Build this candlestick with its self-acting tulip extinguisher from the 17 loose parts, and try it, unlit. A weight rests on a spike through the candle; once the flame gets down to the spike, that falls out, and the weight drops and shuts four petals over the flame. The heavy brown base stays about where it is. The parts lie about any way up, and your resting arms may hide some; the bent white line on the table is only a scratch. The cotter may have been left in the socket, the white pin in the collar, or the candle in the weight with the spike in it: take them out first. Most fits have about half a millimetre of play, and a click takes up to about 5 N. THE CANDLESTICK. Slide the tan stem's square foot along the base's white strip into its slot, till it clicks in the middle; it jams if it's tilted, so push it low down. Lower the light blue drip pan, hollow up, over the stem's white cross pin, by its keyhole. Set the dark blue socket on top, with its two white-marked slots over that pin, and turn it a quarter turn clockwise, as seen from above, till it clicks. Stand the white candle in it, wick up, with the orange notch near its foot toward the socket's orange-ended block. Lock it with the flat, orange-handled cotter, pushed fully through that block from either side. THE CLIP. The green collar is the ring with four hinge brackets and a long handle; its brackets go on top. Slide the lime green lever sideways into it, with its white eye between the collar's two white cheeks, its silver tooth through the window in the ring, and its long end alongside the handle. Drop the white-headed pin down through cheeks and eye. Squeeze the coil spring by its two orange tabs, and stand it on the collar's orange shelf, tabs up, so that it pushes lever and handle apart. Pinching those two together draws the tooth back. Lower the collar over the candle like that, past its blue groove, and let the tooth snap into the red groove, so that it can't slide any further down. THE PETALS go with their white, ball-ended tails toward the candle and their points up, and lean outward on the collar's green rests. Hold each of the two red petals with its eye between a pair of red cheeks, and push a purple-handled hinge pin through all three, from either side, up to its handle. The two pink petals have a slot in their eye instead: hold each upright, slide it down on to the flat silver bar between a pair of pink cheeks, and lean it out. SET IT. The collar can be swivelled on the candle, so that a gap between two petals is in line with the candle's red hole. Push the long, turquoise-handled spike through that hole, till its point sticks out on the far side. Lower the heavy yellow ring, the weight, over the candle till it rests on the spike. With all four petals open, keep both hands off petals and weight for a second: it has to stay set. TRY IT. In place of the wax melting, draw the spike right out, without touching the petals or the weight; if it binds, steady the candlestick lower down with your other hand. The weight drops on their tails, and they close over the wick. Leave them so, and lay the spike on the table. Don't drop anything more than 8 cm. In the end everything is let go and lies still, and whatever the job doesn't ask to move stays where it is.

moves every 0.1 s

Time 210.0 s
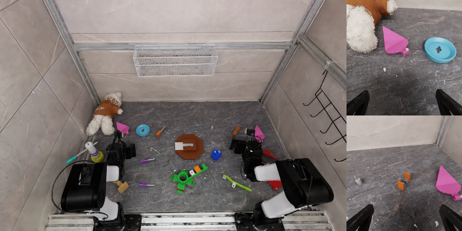C550 R597703382514536592599502485094 L433712377490552585599501511094

R500479497496500501500 L500477496497500500500
R501458494491500501500 L499453492493500499500
R501442490486500503500 L499432487488500498500
R500445486480500504500 L500429481482500498500
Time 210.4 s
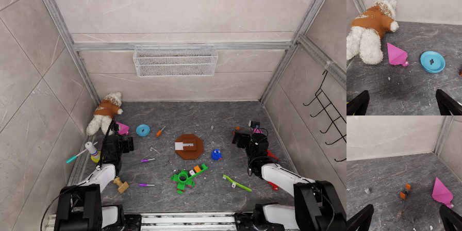C550 R597684383512535593599503486094 L433691379490550586599500511094

R502473476469500504500 L502450467471500497500
R502493469461500504500 L503469456463500496500
R502503469464501503500 L503495459468500496500
R501503472472501503500 L503510466476500497500
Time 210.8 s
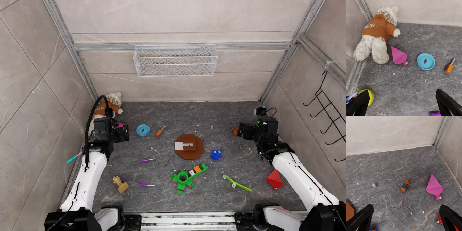C550 R597672380511556582599503485094 L433673374491566575599501511094

R501508476478501502500 L502523473483500497500
R502509481483501502500 L502517482489500498500
R502502486488501502500 L501507491495500498500
R502494491492501502500 L501503495497500499500
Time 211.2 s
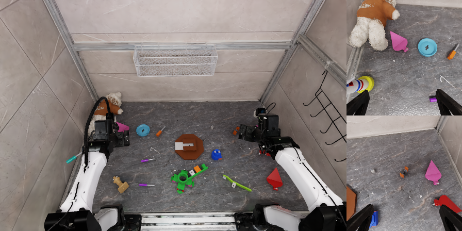C550 R596674375510569572599501486094 L433678369492574567599501511094

R502490494494501502500 L500501497
R502489495494501502500
R502492496495501501500 L500497501
R501495497496501501500 L500497502
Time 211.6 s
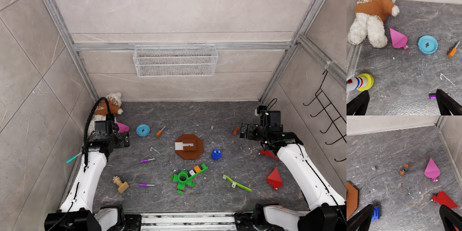C550 R596671374509573568599501486094 L433679368492576565599501511094

R502498497 L500496502
R502497499 L500496502
R502495500 L500497502
R502494501 L500497502
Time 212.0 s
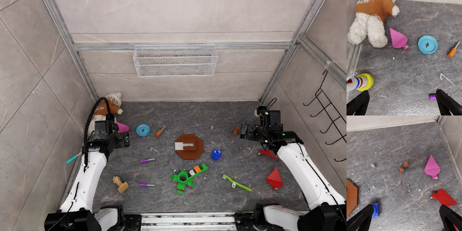C550 R597672373509574566599501486094 L433679368492576565599501511094

R501495501 L500497502
R501497501 L500497502
L500498501
hold
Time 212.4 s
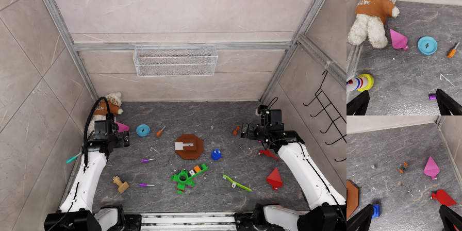C550 R597670373509574567599502485094 L433679368492575566599501511094

hold
hold
L501505490495495497500
L503511480490491494500
L504517470485487492495
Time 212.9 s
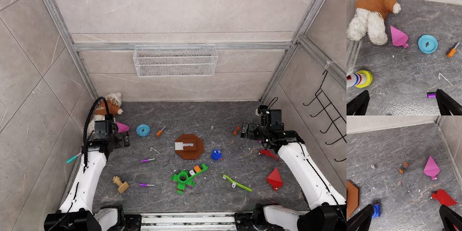C550 R597670373509574567599502485094 L434680366493578563599497515093

L504521463482485492495
L503523459480484492495
L502523457479483492500
L502522456479483492500
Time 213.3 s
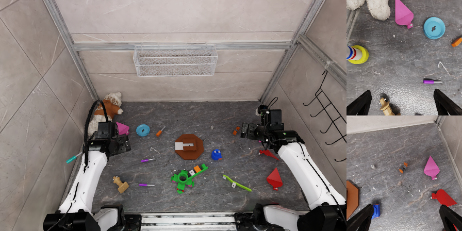C550 R597670373509574567599502485094 L436685357493587548595491530087

L502522456479483492500
L502523455478483492494
L502524455478484492494
L503524454477484491495
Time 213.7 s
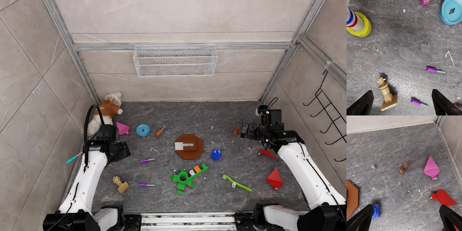C550 R597670373509574567599502485094 L436690347494594533588489546082

L504526453476484490500
L506528451475484490500
L506529449474484490500
L507530448474485490500
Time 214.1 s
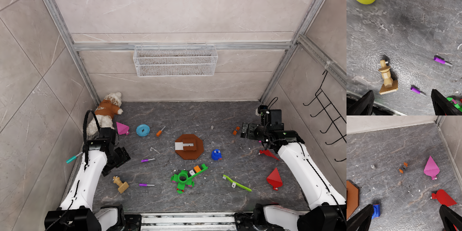C550 R597670373509574567599502485094 L438695338500599517579490560080

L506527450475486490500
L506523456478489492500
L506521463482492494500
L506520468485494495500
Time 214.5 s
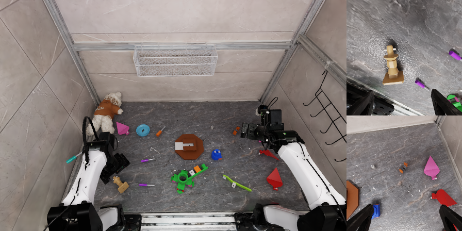C550 R597670373509574567599502485094 L438699331505600506572493569080

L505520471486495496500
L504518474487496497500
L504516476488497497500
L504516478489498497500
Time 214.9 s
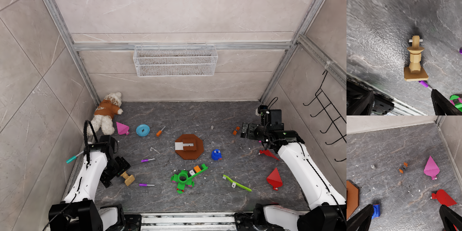C550 R597670373509574567599502485094 L439703327507600500569495572080

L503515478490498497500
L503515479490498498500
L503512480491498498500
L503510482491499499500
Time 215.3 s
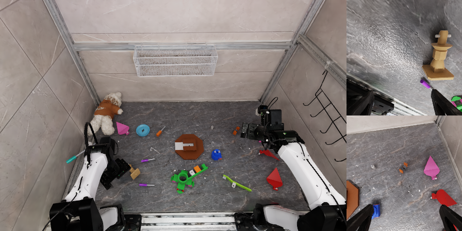C550 R597670373509574567599502485094 L439705326509600499568495573080

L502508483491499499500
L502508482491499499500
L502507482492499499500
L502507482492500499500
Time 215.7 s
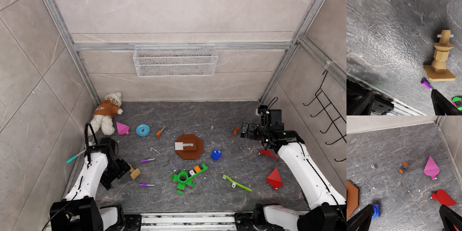C550 R597670373509574567599502485094 L439706325509600497567496574080

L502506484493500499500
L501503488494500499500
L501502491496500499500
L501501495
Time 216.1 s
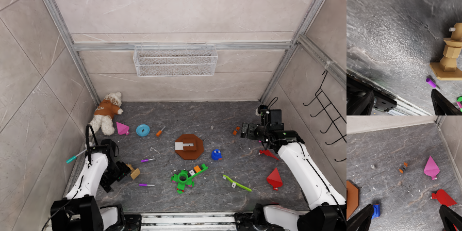C550 R597670373509574567599502485094 L440707322510599492567499574080

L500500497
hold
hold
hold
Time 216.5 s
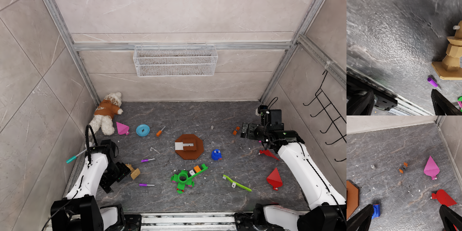C550 R597670373509574567599502485094 L440707321510599491567500574080

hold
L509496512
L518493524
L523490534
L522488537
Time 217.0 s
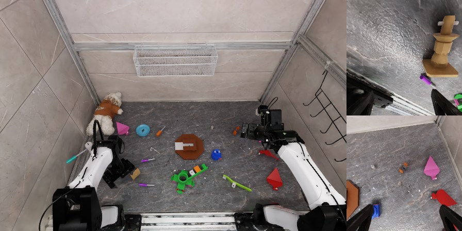C550 R597670373509574567599502485094 L445706326510599488569502572080

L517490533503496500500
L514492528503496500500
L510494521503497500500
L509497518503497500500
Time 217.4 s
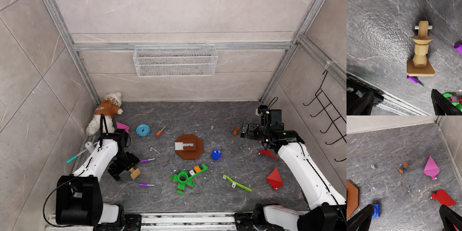C550 R597670373509574567599502485094 L448705332510599488568502573080

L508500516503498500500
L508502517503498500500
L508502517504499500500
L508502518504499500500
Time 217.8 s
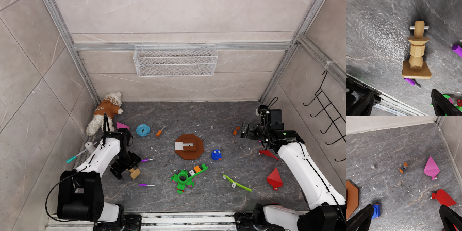C550 R597670373509574567599502485094 L450706334510599487568503573080

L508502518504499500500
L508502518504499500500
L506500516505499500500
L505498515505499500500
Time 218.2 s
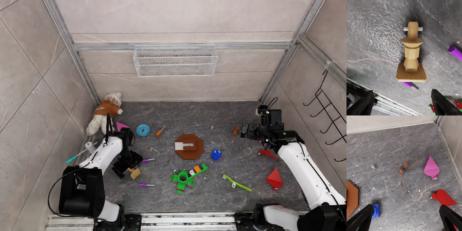C550 R597670373509574567599502485094 L451708336510599487568503573080

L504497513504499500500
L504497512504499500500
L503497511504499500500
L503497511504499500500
